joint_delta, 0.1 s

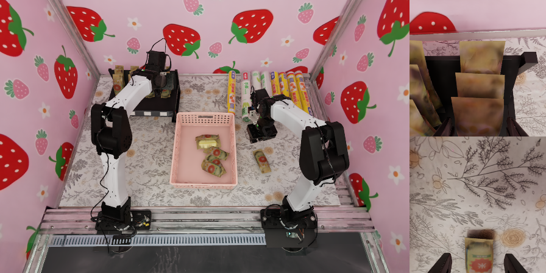R joints 17 100 71 -59 1 1, 305 -219 73, 5 1 -100, 26 -97 0, 53. L joints -15 124 109 -33 -9 -8, 565 183 150, 67 -1 -74, -5 -100 -2, 52. Camera -167 -3 889, 51 1 -86, -1 -100 -1

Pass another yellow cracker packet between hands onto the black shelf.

R501565578363502497501 L500500500500500500501
